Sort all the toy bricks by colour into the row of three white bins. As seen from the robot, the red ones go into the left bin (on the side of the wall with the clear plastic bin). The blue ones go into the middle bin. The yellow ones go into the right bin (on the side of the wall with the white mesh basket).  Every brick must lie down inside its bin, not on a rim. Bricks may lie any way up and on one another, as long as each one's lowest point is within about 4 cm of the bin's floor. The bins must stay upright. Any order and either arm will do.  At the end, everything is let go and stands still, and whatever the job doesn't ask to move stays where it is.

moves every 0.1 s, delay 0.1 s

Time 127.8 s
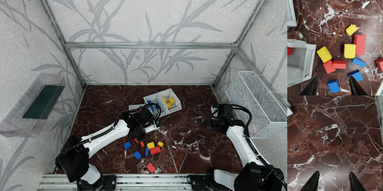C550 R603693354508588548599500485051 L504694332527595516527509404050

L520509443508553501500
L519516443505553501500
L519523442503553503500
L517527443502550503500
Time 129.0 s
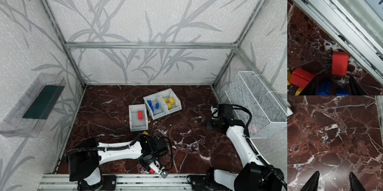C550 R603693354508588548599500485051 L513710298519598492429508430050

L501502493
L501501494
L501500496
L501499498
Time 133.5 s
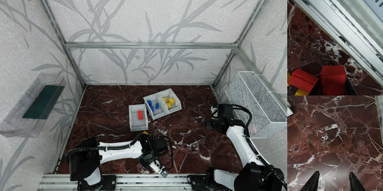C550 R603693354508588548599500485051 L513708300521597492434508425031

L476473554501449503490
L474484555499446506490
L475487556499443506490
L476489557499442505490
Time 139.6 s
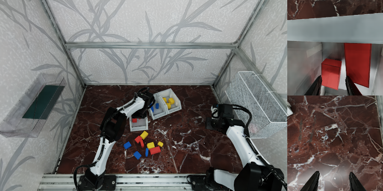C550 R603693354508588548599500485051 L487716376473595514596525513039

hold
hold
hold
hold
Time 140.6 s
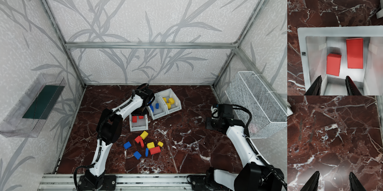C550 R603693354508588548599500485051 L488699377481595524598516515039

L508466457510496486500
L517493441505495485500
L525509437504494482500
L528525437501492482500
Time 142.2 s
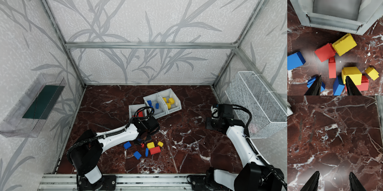C550 R603693354508588548599500485051 L498707333501597523595492529039

L499511498
L500505499
hold
hold
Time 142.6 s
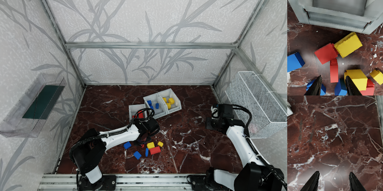C550 R603693354508588548599500485051 L498710333500598521595494529039

hold
hold
L501509496498500503495
L503518493496500505495
L502525494495500506500
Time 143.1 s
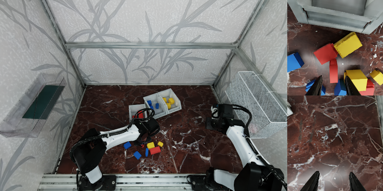C550 R603693354508588548599500485051 L498713332498598519596497529035

L502524497496499505500
L502512501
L502504502
L502498502
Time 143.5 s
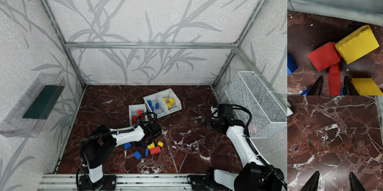C550 R603693354508588548599500485051 L499719331493599516596502530035

L502498501
L501498501
L501498501
L501498501
L501498501
L501498501
L501498501
L501498501
L501498501
hold
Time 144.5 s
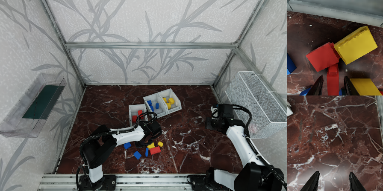C550 R603693354508588548599500485051 L499719331494599516595501530035

hold
hold
hold
L499500499500500501465
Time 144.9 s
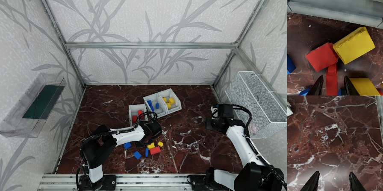C550 R603693353508588548599500485051 L499719331494598516595501530035

L499500499500500500465
L500500500500500500487
L499500500500500500486
L499500500500500500486
L500485501503500497490
L501469502506500493490
L501452512509502489490
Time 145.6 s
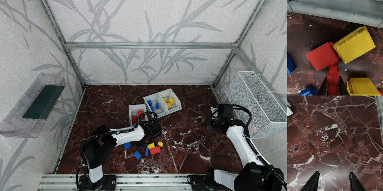C550 R603693353508588548599500485051 L499717331495598517595500530015

L499440521512503486490
L496449539511506488490
L494460555510508490490
L495469567509512493490
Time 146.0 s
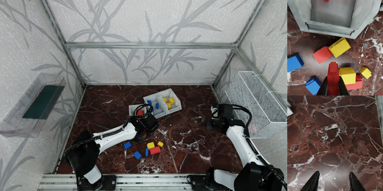C550 R603693353508588548599500485051 L499702338506596527595486528015

L498471573509515494490
L502479572508517495490
L502486569506517496490
L503499550503515498490
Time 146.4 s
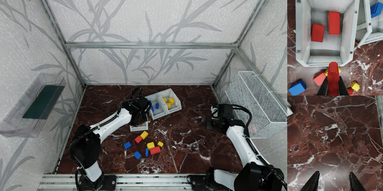C550 R603693353508588548599500485051 L495694360513594532596479520014

L505507533501512499490
L505507515500509499490
L505502509501506498490
L504497508502504497490
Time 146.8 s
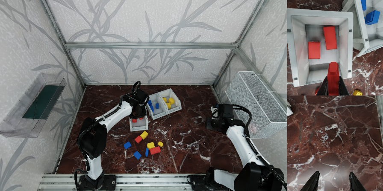C550 R603693353508588548599500485051 L495696369516594529597480511015

L503495509503502497490
L503495509503502497490
L502495510503501498490
L502496509503501498490
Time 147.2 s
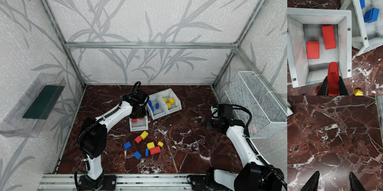C550 R603693353508588548599500485051 L496696369517594529597480509015

L502497508503501498490
L502500505
L502501503
hold
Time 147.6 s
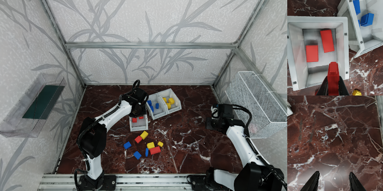C550 R603693353508588548599500485051 L496695371519593531597478508015

hold
L500502499
L499502498
L499502498
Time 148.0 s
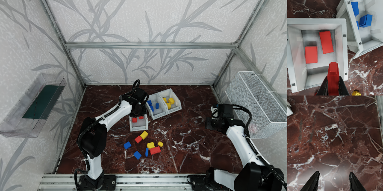C550 R603693353508588548599500485051 L497695371519593532597477508015

L499502498
L499502498
L499502498
L499502498
L499501498
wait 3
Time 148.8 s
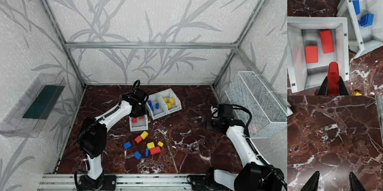C550 R603693353508588548599500485051 L496696371519593531597478508015

hold
L500509499497499502490
L499518499495499503490
L499533499492499505490
L499544498490500506490
L499545499491500506490
L500541500492499505490
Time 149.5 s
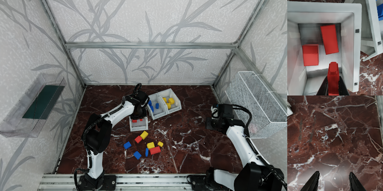C550 R603693353508588548599500485051 L496708370513597522598484510015

L500530501495499503490
L501523501496499502490
L501512502499500501514
L501506501499500501509
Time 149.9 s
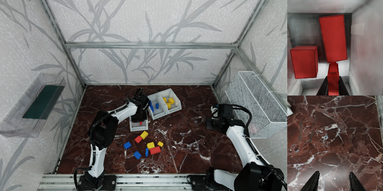C550 R603693353508588548599500485051 L496716370511598517599488510015

L500503501500499500507
L500502500
L500502500
L499503499
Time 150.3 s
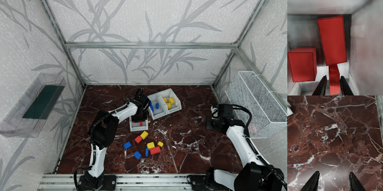C550 R603693353508588548599500485051 L496717371511598518599487510023

L499503499
L499503499
L499502499
L499501499
hold
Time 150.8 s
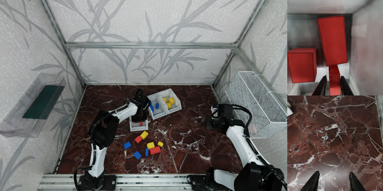C550 R603693353508588548599500485051 L496717371511598517599487511023

hold
L500483499503501499500
L500467499506503497500
L499452487510512497500
L498438476514520497500
L497442462516533499500
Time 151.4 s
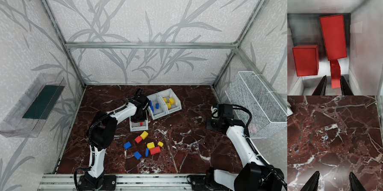C550 R603693353508588548599500485051 L494710367513597521599486505023

L499454454517542502500
L500477447515548506500
L502491447514551508500
L503502454512549508528
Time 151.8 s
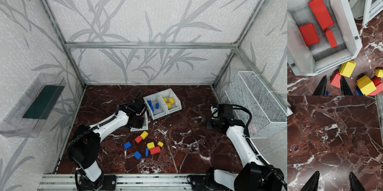C550 R603693353508588548599500485051 L492702352518595525595490469023

L505507461510546507528
L506515477505533505514
L506521489501522505500
L507512500501513502500
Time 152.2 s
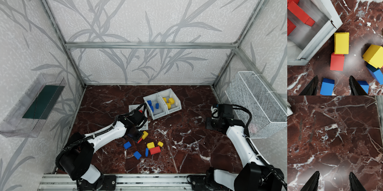C550 R603693353508588548599500485051 L491708338517597519576500435050

L508506502502508500500
L507499502503506498500
L507496502503504498500
L507496501503504498500
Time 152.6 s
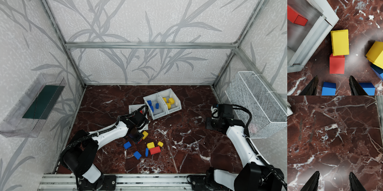C550 R603693353508588548599500485051 L491711338515597517572501431050

L506495501502503498500
L505496501502503498500
L504496502
L503496501
